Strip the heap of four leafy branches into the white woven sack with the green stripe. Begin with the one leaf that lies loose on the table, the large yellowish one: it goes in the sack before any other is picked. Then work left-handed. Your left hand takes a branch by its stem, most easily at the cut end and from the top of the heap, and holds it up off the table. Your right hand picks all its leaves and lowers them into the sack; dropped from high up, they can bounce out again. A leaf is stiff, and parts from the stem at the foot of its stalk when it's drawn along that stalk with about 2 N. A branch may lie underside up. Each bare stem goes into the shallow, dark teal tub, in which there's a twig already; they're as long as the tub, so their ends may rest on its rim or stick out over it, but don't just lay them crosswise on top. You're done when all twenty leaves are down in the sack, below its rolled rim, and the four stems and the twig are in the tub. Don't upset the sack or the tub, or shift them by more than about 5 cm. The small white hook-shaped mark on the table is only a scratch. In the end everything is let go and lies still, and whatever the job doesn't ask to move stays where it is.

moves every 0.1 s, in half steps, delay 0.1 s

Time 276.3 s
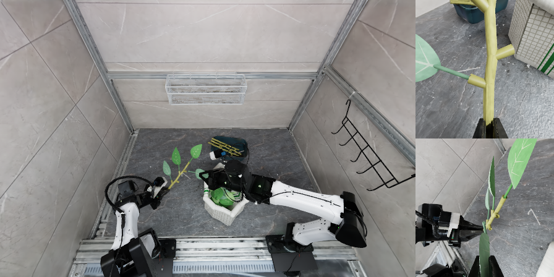C550 R492661338419540543559560554008 L452700338565551557563506423009

L502504498
L502504498
hold
hold
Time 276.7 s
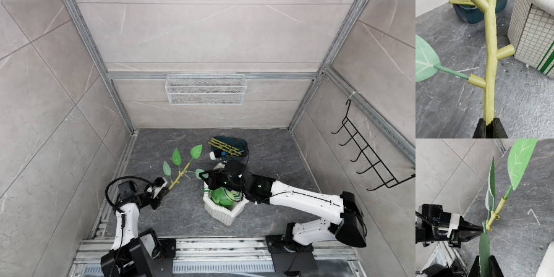C550 R492661338419540543559560554008 L452701338565551557563505423009

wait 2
R522508498503500490492 L487496509509502507492
R542514498506498481492 L476492518518506517492
R562518495510498473492 L462486527526510524492
R574516491511496469492 L453478536535512531492
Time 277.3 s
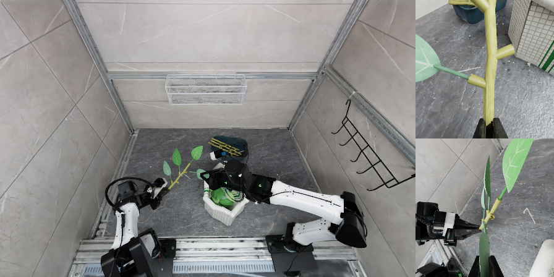C550 R496664339422545544562556555008 L450701339564551557561511422008

R577512487511494469492 L447470541541514535492
R577520489511494465492 L449468541543516536492
R577532487511494461492 L449466539544516538492
R575538485508492459492 L449468539542516538492
